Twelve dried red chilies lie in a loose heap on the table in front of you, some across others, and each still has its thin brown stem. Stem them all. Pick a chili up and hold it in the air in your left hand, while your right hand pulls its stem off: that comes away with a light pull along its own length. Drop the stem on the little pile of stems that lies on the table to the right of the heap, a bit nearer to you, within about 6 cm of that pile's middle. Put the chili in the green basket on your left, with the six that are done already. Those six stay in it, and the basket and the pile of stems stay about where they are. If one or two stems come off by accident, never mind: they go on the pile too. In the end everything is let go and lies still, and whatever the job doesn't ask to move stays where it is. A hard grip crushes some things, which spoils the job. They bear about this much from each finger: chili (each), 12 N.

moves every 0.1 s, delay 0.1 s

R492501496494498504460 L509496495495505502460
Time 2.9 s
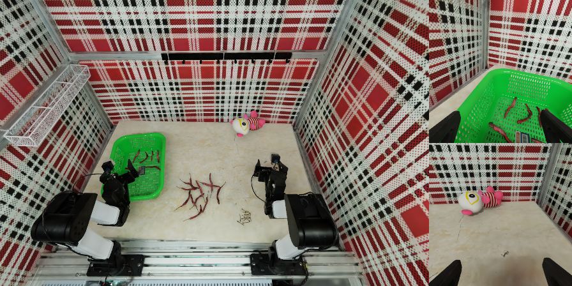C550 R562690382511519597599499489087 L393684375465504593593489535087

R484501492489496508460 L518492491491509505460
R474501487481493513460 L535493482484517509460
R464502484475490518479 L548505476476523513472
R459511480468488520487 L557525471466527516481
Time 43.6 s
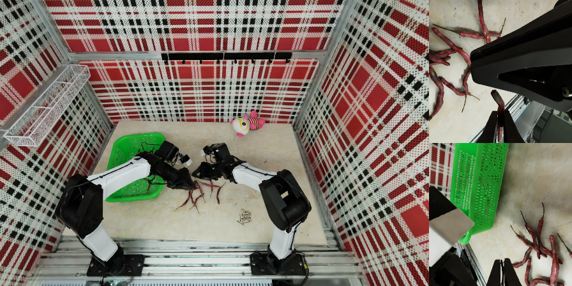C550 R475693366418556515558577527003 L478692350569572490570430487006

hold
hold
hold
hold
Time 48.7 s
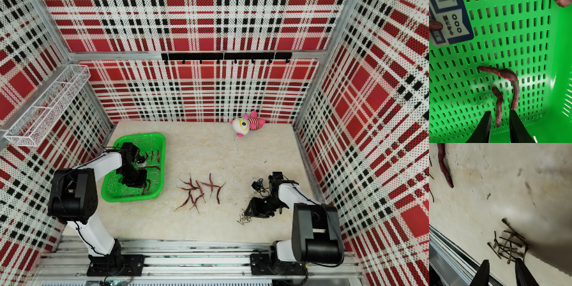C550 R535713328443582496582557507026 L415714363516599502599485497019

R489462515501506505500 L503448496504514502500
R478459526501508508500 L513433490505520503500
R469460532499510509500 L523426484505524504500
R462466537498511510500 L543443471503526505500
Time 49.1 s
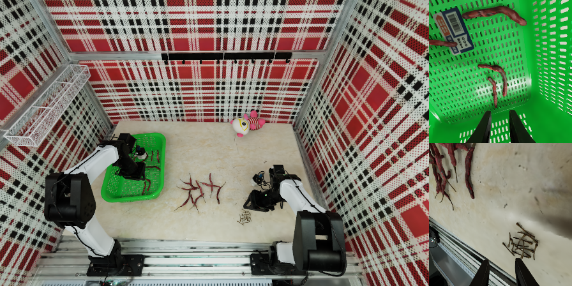C550 R532703334441581501581559504026 L417699366514599507598487484019

R460472543498513511500 L557464461502526505500
R463478544498513510500 L566490455500525506500
R465481543499512509500 L567505459502523506500
R470481540501510508500 L561521464503520506500
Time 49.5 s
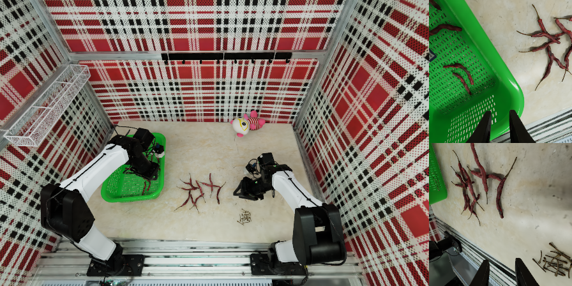C550 R520695345436576506576564493026 L441687354512599506587492451019

R473482536502509508500 L556530471505518505500
R479485529502507507500 L545536482507515503500
R482487525502505506500 L538540490508514502500
R486490518502503505500 L528542496506509502500
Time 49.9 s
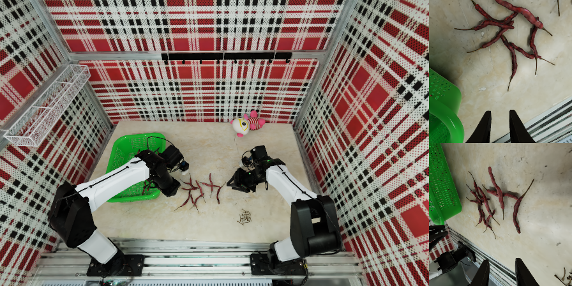C550 R515692352433574510573567486026 L458697343510599506574497433019

R490492514503501504500 L522540499505506501500
R492493509503500503500 L516531502505502500500
R493494508503499503500 L513524502504501499500
R493494508503499503500 L508515502503500499500
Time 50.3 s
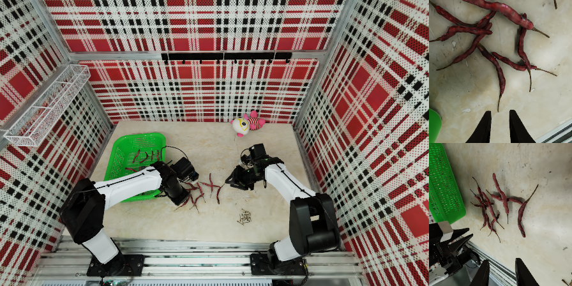C550 R514692354433573511572568484026 L463707342509599508571499429019

R493494508504499503500 L504510502
R494495507503499502500 L500507500
R496496505 L498507499
R498498503 L497507497
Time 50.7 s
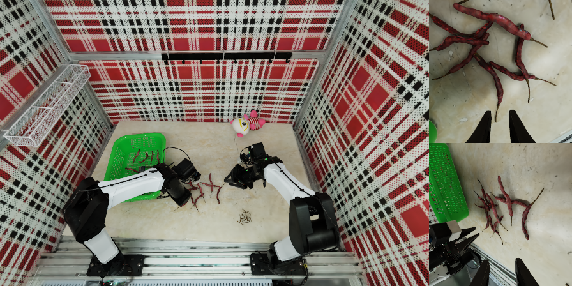C550 R512690356431572513570570487026 L466708344511599510571499430019

L497507497
L497505497
L499502499
hold
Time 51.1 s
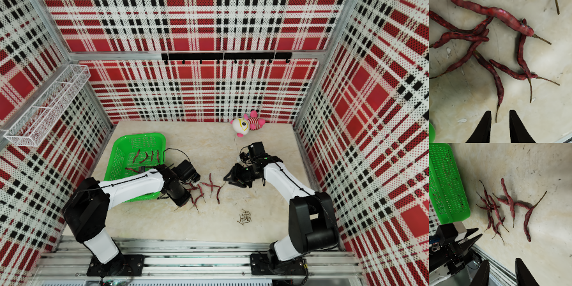C550 R512690356431571513570570487026 L465710343510599510571500430019

hold
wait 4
L501506500498497502500
L501511500496495503500
L502517501495495504500
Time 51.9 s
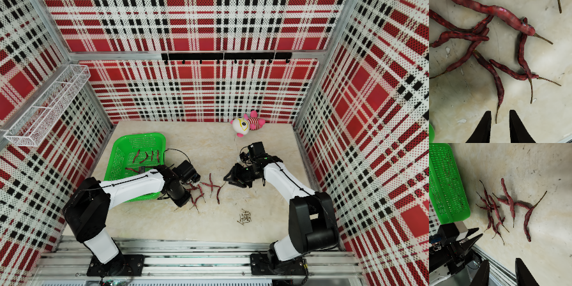C550 R512690356431571513570570487026 L465711343508599509572500430019

L503516503495497504500
L504512505496498503500
L505509505497499502500
L504505505
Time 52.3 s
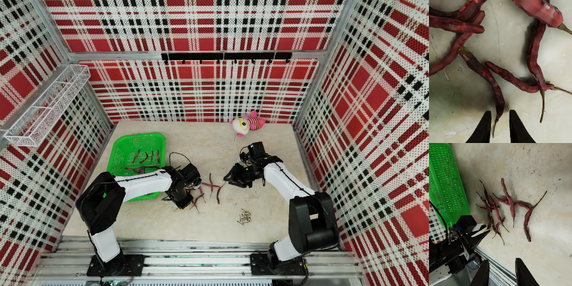C550 R512690356431571513570570487026 L464718342502600503573500432019

L504502505499499500500
L504499505
L504498505
L503498504
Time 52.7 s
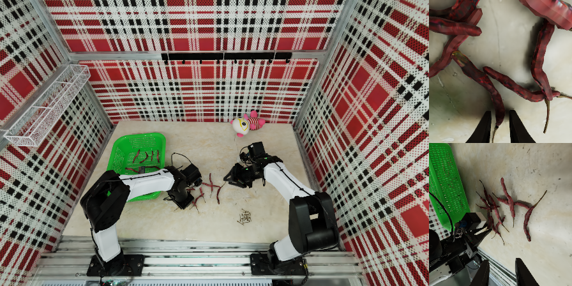C550 R512690356431571513570570487026 L464720342501600501574500432019

L503498504
L503498503
L503498504
L502498503
L502498502
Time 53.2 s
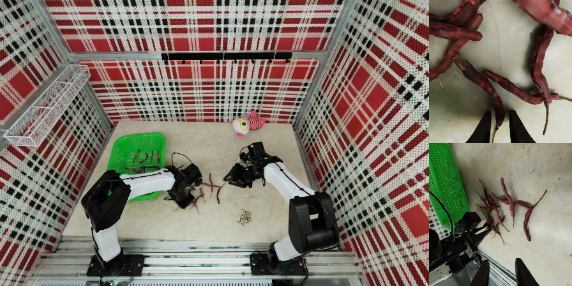C550 R512690356431571513570570487026 L465720343501600502574500432019

L501498501
hold
hold
hold
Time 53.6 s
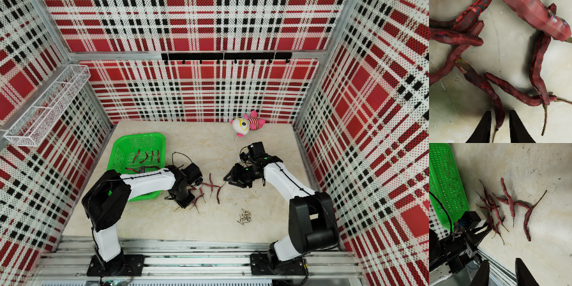C550 R512690356431571513570570487026 L465720343501600502574500433019

hold
L500500499500500500488
L500500499500500500488
L500500500500500500495
hold
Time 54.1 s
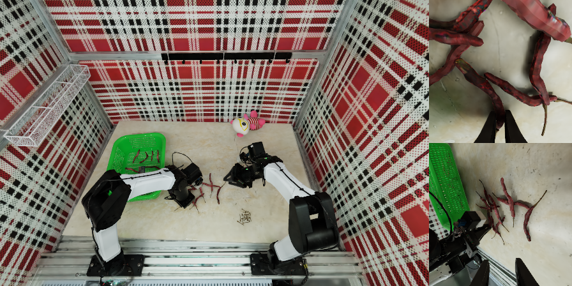C550 R512690356431571513570570487026 L465720343501600502574500433009

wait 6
L500492499
L500483500
L501468502499498498500
L502455503497495494500
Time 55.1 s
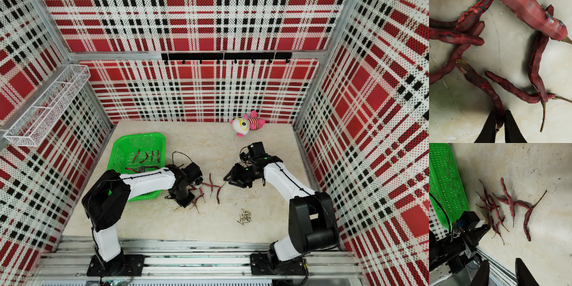C550 R512690356431571513570570487026 L466717344501600501574500433008

R492499500501500502500 L505447509492487485500
R483498500501501504500 L507444515487480478500
R468495501503502508500 L512452523483475473500
R458490504504504511500 L518461526481474471500
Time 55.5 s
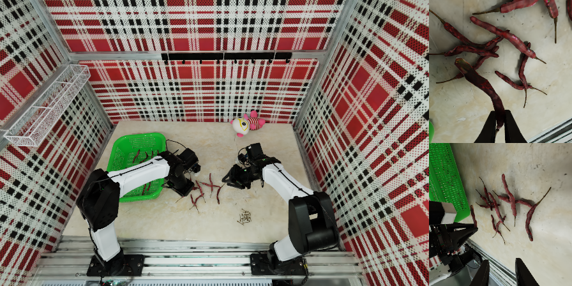C550 R509691355430571511569571487026 L468704350515599497582486444008

R452485508506505514500 L525473527479475469500
R450479512507507515500 L529483530477475468500
R455477515508507515500 L529488529478477470500
R460478515507507514500 L529485530480478471500
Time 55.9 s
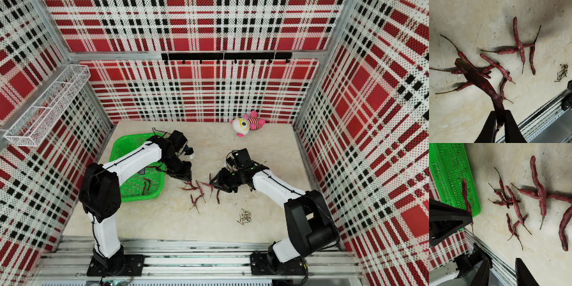C550 R495691352424564512562577487026 L473695362543589489585455473008

R470481516506507512500 L527483526486482475500
R476485514505506510500 L523483523489486478500
R485488513505505507500 L516487514494491484500
R492490511504504505500 L512491509496496489500
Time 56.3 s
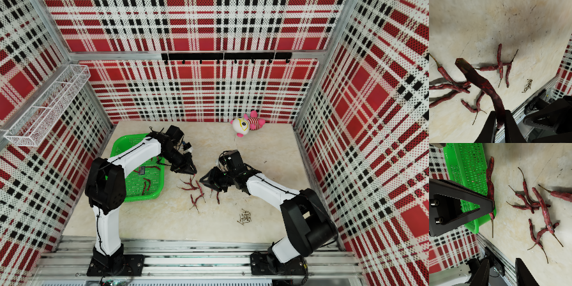C550 R485688354419556517554583487026 L479693370564576487576435498008

R496490510504503503500 L508494505498498493500
R498492508503503502500 L505496503499499495500
R498493507503502502500 L504497503500500496500
R498493506503502502500 L503497504501500496500
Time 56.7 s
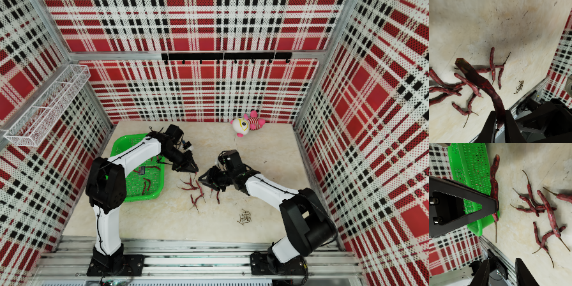C550 R485688355418555519553584486026 L480692370566574487574433501008

R498494505503501502500 L502498503501500497500
R498495504 L501500502
R499497502 L500501501
R500498501
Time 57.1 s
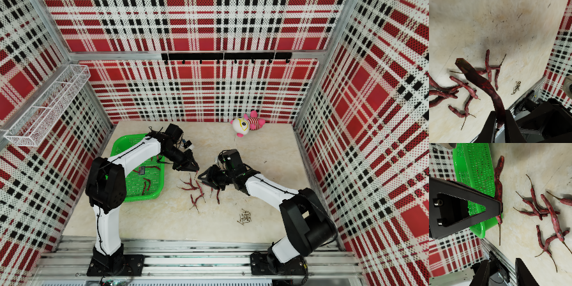C550 R484686356418553521552585488026 L481691371569572488572431500008

L499502499
L499502499
L499502499
L499502498
L499502499
L499502499
L499502499
R495502504498500500500 L499502499
R491505509496500500500 L499502498
R487508512496499499500 L499502499
R484508511496498499500
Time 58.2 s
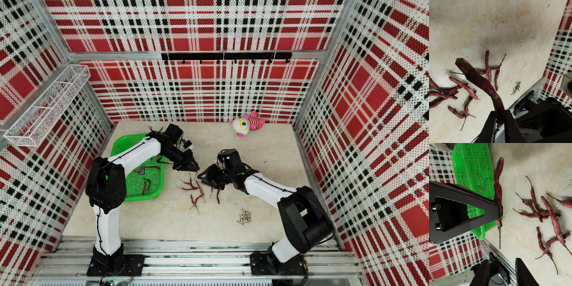C550 R483688358418554521552584486026 L481691371569572488572431500008

R485505506497498500500
R487504503498498500500
R489503501498498500500
R490502502
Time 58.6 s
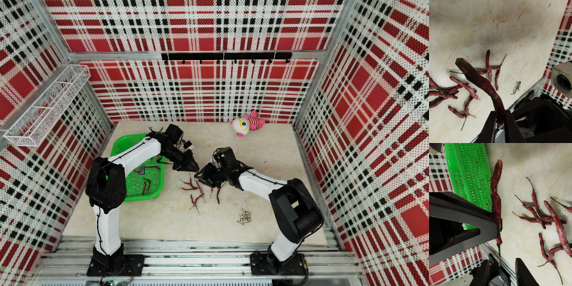C550 R479691360418555517553583485026 L481691371569572488572431500008

R490501503499498500500
R491502503
R493501503
R495500502
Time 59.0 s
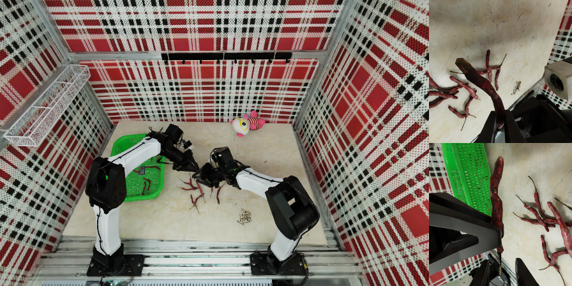C550 R477692360419556516554583485026 L481691371569572488572431500008

R496498502
R496498502
R496498502
R496499502
R497499501
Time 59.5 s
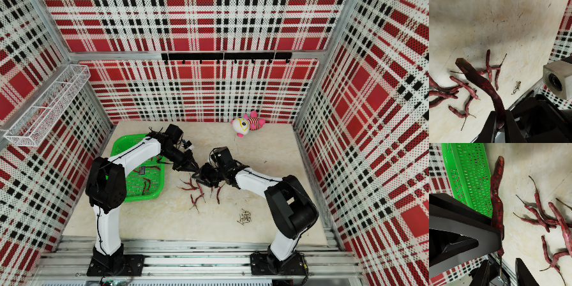C550 R477692360418556516554583485026 L481691371569572488572431501008

hold
hold
hold
R500500500499500500479
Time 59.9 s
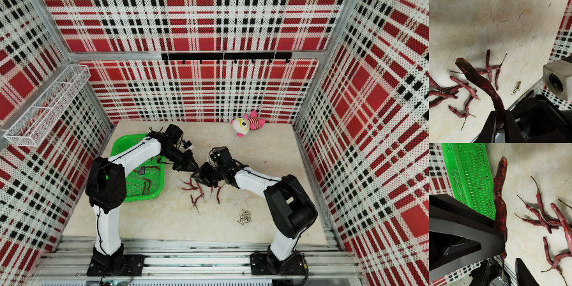C550 R476692361418556516554583485026 L481691371569572488572431501008

R500500499499500500479
R500500499499500500490
hold
hold
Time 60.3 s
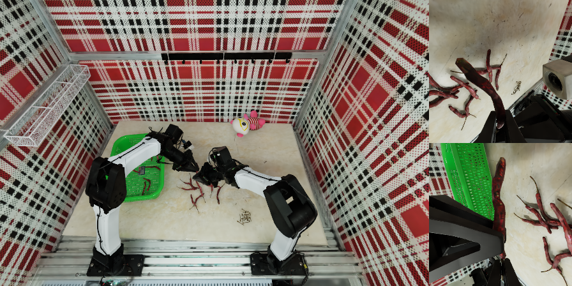C550 R476692361418556515554583484002 L481691371568572488572431501008

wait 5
R500499498
R499499497
R499500495
R498500493
R497500490
R497500487 L501499501
R505496486 L502498501
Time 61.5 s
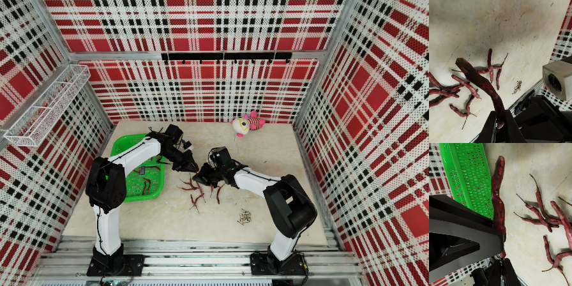C550 R475692359419556515554582483002 L480692371568573487573432501008

R515491487 L502497501
R531487489502499499500 L491495499500500501500
R543489486502498496500 L480492497500500504500
R557500478502495492500 L461488494501500509500
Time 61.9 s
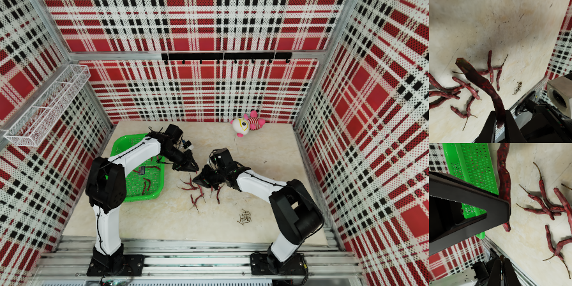C550 R478688356418555514553583485002 L480692371568573488573432500008

R564512468501492488500 L445484492503499513500
R568525458499489485500 L428481488505499518500
R569531452499487483500 L417478484506500521500
R570535448498486483500 L409485479505500523500
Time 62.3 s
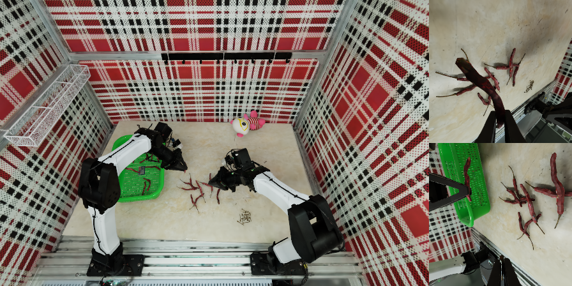C550 R497688350422562513561579490002 L464690372559580492580441501008

R569534446498485483500 L406494474503501525500
R565534447498484484500 L405502472501501526500
R561534448498484484500 L407503472502502527500
R552538452498485485500 L415516475502503526500
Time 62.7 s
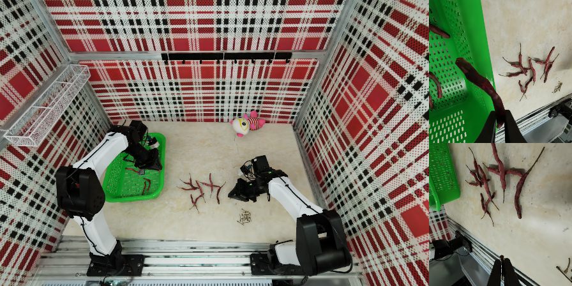C550 R517695340431572506572569496002 L436688370541591499591459501008

R544539456499486486500 L422529476503503526500
R533538462499487489500 L445544482502503520500
R526536469499489491500 L463552490503503514500
R519529477499492493500 L479546499504503508500
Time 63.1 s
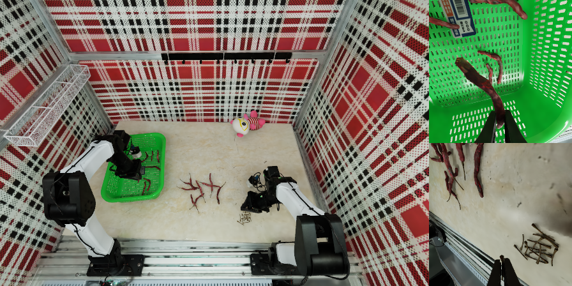C550 R529705330439579500579561503002 L414699363521598498598479501008

R514526481499495495500 L487541504505502505500
R510519486498497496500 L491532506504501503500
R508514489498498497500 L494528503502501503500
R506510490498498498500 L495517501
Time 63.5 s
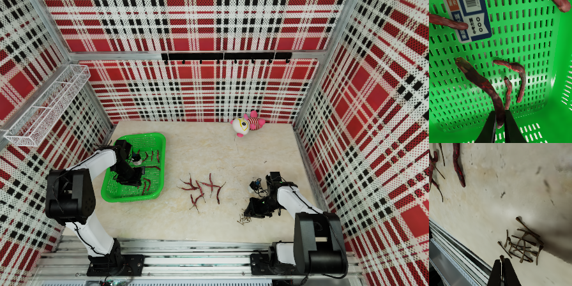C550 R532711327442581498581558508002 L411712363517599501599483498008

R506509490497499498500 L496509499
R505508489496499498500 L496504496
R505508488496500498500 L497504493
R504507489496500498500 L497504492
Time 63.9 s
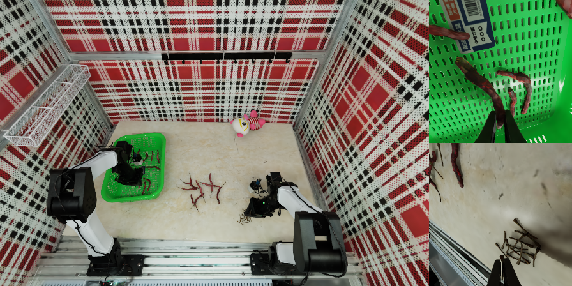C550 R533712327443582498581557509002 L410714365516599504599484497008

R503504491497500499500 L497502493
R501501495 L498501495
R500500497 L499500496
R500500498 L500500496
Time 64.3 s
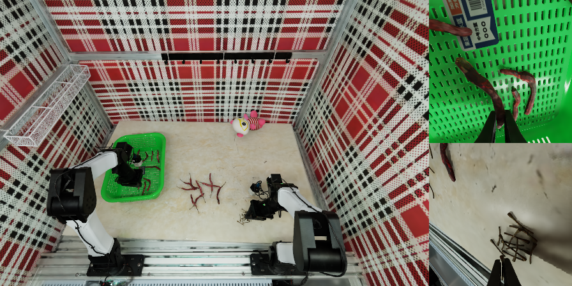C550 R533713325444582496582557508002 L410715364515599503599485498008

L500499497
L500499498
hold
hold
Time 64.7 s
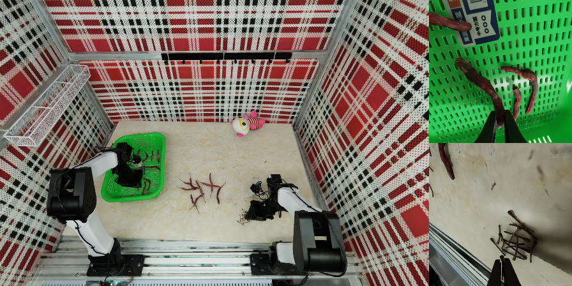C550 R533713325444582495582557508002 L409715363515599502599485498008

hold
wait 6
R500499500500500500525 L500498501501500499511
R500499500500500500525 L500498501501500499511
R500499500500500500515 L501499501501500500508
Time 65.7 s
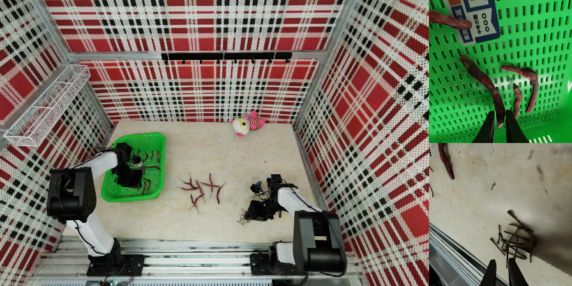C550 R533713325444582495582557508019 L409715363515599501599485498015

L502498501
L502498501
L502498502
R499493502500501501500 L502489501501499500500
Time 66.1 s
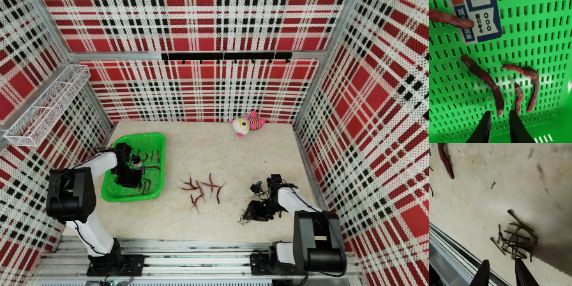C550 R533713324444582495582557507026 L409715363515599502599485498019

R499486502500502502500 L503479501
R496476507501504503500 L504460501500497500500
R493467513502506504500 L506445503501495501500
R485462523501508506500 L521435502501494501500
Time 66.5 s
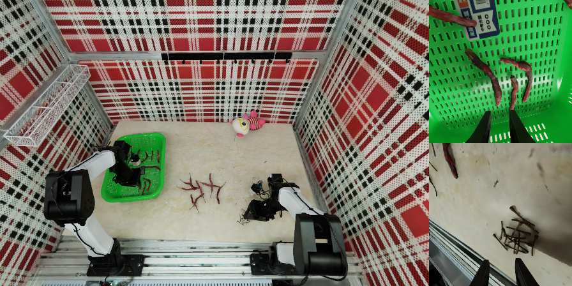C550 R533710325443582496582557506026 L409708363515599503599485499019

R479462528499509507500 L536434496499493502500
R472467536498510508500 L557455490497492502500
R468473541498511509500 L569476488495490503500
R468479544498511509500 L575496487495488504500
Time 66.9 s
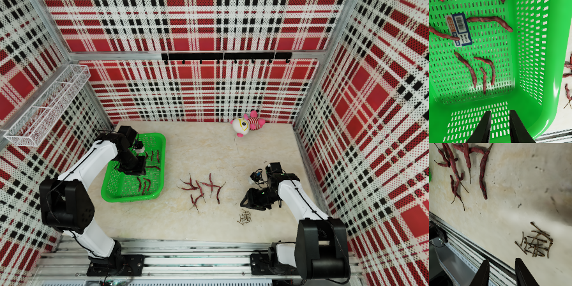C550 R528699334439580502580561502026 L423689364514599508599486500019

R469480546499512509500 L576504492496486504500
R471481544501511508500 L575510499498485504500
R473481542501510508500 L575514503499484505500
R476483536502508507500 L573521505500484505500
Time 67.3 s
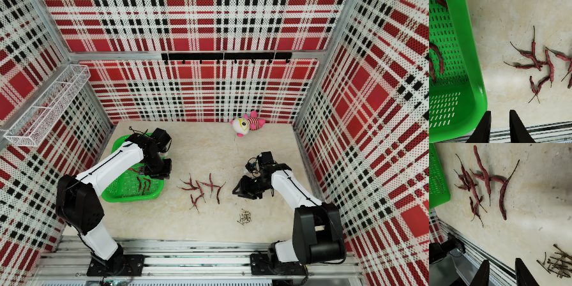C550 R521695345435576506576565492026 L450689359513599504599487504019

R479485533502507506500 L571526506501484504500
R482487527502505505500 L559535507501485504500
R484489524502504505500 L550540508502486504500
R488491518503503504500 L537541509503488503500
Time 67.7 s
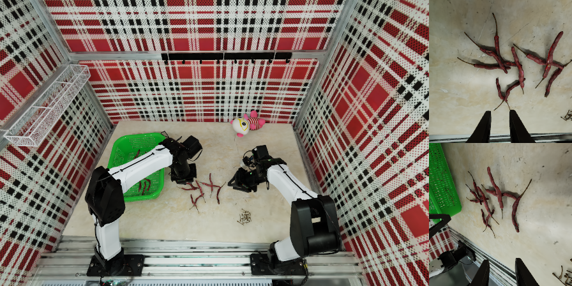C550 R516692352433574509573567487026 L473696357509600503599491513019

R490493513503502504500 L530538510503491502500
R492493510503501503500 L522531511504493501500
R492494509503500503500 L517527510503495501500
R492494508503499502500 L511519509503497502500
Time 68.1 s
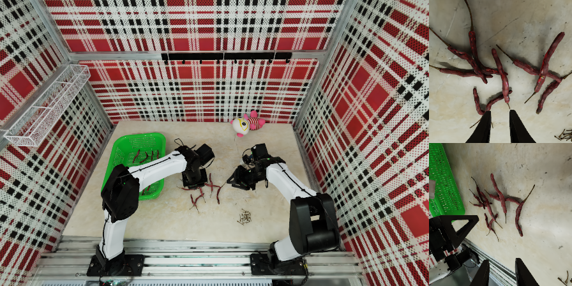C550 R516692354433573511572568485026 L482707357508600505598491520019

R492494508503499502500 L507515507502498502500
R493495507503499502500 L504512506502498502500
R496496506 L503510505501498502500
R499498503 L502510504501499503500
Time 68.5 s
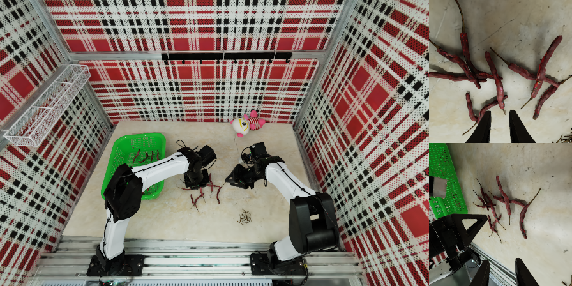C550 R514690355432572512571569487026 L483708358508599506597491520019

L501510504501499503500
L502509503
L502505503
L502500503
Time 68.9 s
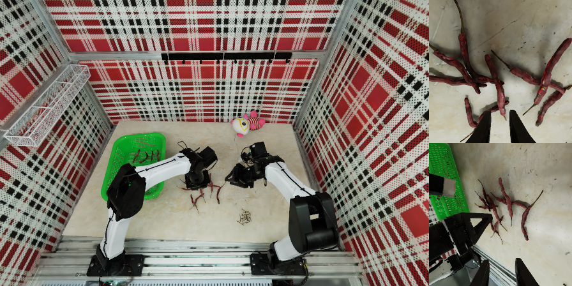C550 R514690356431571512570570487026 L483711358506600506598493521019

L501498502
hold
hold
hold
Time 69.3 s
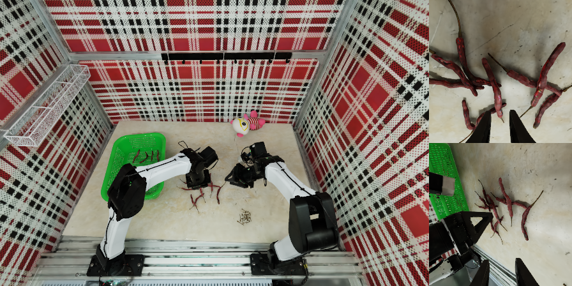C550 R514690356431571512570570487026 L484710359506600507597493521019

hold
L499505499498502502500
L499509499497504503500
L499515498496504504500
L497518496495504505500
L496517496496503505500
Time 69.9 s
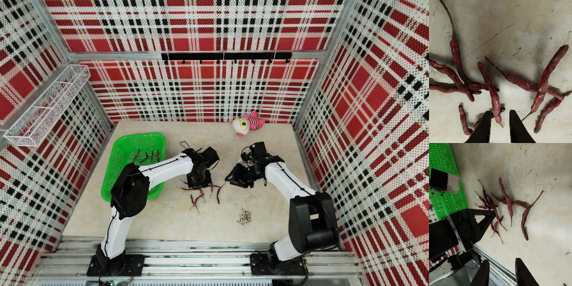C550 R514690356431571512570570487026 L484713360505600506598494520019

L497514497496502504500
L498510497497502503500
L498507497498502502500
L497504497498502502500
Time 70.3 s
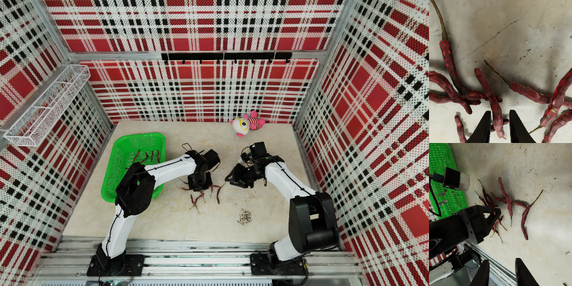C550 R514690356431571512570570487026 L484717360502600503598498520019

L498502497
L498502497
L498502497
L497502496
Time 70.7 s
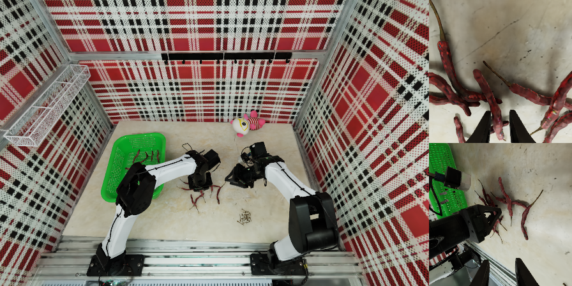C550 R514690356431571512570570487026 L484718360501600503598498519019

L497502497
L498501497
L498501498
hold
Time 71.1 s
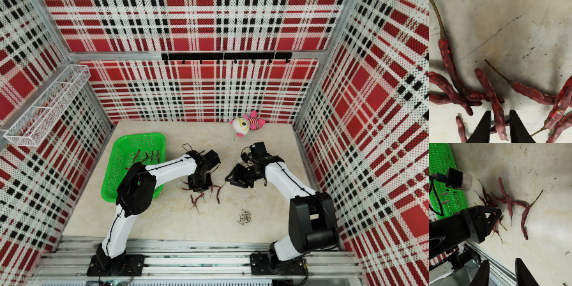C550 R514690356431571512570570487026 L483718359500600501598500518019

hold
hold
L500501500500500500488
L500501500500500500488
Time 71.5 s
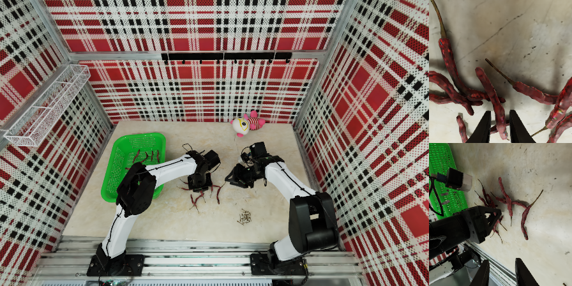C550 R514690356431571512570570487026 L483718359500600501598500518016

L500501500500500500494
hold
hold
hold
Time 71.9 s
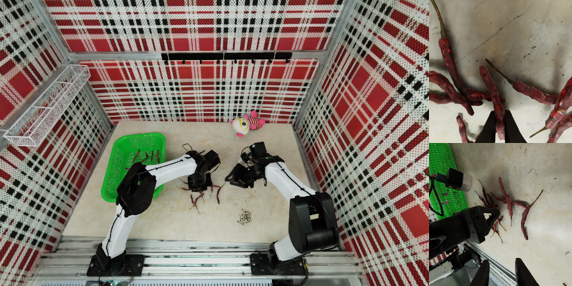C550 R514690356431571512570570487026 L483718359500600501598500518008

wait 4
L500493500
L500485500
R491500500503498501500 L500472501500503493500
R482499500507497503500 L501459503500506487500
R467498501512494505500 L499449507500511475500
R457498500516492507500 L497440512501514466500
